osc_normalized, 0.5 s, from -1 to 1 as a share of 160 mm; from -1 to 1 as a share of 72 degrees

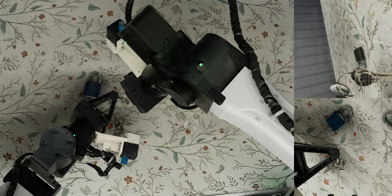R 282 1 170, 8 38 -92, 57 -78 -27, 18. L 279 52 93, 71 -62 -34, -26 22 -94, 5. Camera 164 8 760, 16 -4 -99, -9 -100 3

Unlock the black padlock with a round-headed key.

[-0.001, 0.014, -0.022, 0.001, -0.003, 0.015, 0.62, 0.009, 0.010, 0.011, -0.006, -0.015, -0.009, 0.99]
